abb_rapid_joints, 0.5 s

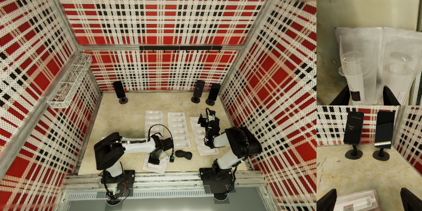R joints 5 92 14 65 18 0, 372 -323 104, 95 -22 -20, -21 -98 6, 94. L joints -68 91 51 -52 0 37, 91 78 28, -3 3 -100, -97 26 4, 47. Camera -156 80 910, 62 -3 -78, -3 -100 2
T_ROB_R: MoveAbsJ [5.2,91.7,13.9,65.5,17.8,0.0], vmax, fine, tool0;
T_ROB_R: g_MoveTo 93.8;
T_ROB_L: MoveAbsJ [-67.9,90.8,51.1,-52.1,0.4,36.8], vmax, fine, tool0;
T_ROB_L: g_MoveTo 46.7;

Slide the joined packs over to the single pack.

T_ROB_L: MoveAbsJ [-67.7,91.9,49.4,-47.9,-0.8,36.0], vmax, fine, tool0;
T_ROB_L: g_MoveTo 44.5;
